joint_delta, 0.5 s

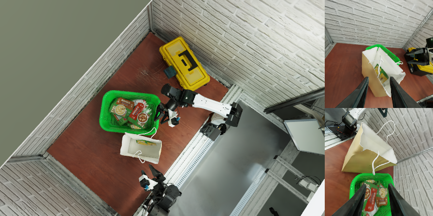R joints 17 79 71 -43 -61 -96, 269 -70 278, 5 93 -38, 69 24 68, 45. L joints -86 43 66 -66 -60 -54, 157 166 342, 89 -29 -35, -21 -94 25, 44. Camera 171 26 1443, 11 -14 -98, -78 -62 0

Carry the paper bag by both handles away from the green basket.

R504508502492485499501 L500500500500500500501
